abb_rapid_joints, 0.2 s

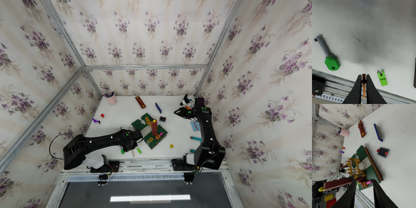R joints -12 79 74 -60 -48 4, 315 -242 245, 43 68 -59, 12 -69 -71, 30. L joints -58 84 48 -55 -3 -81, 125 122 43, 3 4 -100, 39 -92 -2, 8. Camera -128 -71 883, 65 -1 -76, -2 -100 0
T_ROB_R: MoveAbsJ [-12.1,79.2,73.5,-59.6,-48.2,3.7], vmax, fine, tool0;
T_ROB_R: g_MoveTo 29.8;
T_ROB_L: MoveAbsJ [-57.8,83.7,48.0,-54.5,-2.5,-80.7], vmax, fine, tool0;
T_ROB_L: g_MoveTo 7.6;

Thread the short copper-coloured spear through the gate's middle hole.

T_ROB_R: g_MoveTo 30.4;
T_ROB_L: MoveAbsJ [-58.0,82.5,48.5,-55.0,-2.5,-80.9], vmax, fine, tool0;
T_ROB_L: g_MoveTo 0.0;
